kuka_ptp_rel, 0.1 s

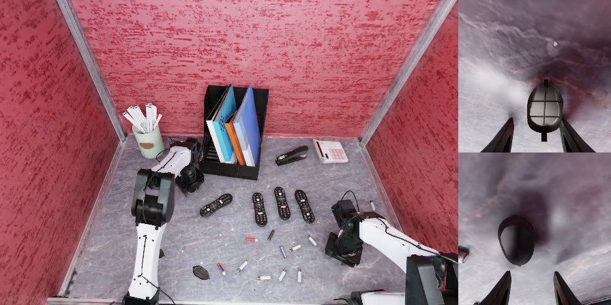R joints 5 78 36 -52 -1 34, 170 -293 25, -7 -1 -100, -50 -87 4, 47. L joints -11 137 111 -66 0 -50, 444 220 13, -3 0 -100, 63 -78 -2, 53. Camera -111 81 910, 65 -1 -76, -1 -100 1

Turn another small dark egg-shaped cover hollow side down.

R: PTP_REL {A1 0.04, A2 0.11, A3 -0.09, A4 0.03, A5 -0.02, A6 0.03}
R: GRIP(47.6)
L: PTP_REL {A1 -0.02, A2 -0.02, A3 -0.05, A4 0.05, A5 0.07, A6 0.04}
L: GRIP(45.3)
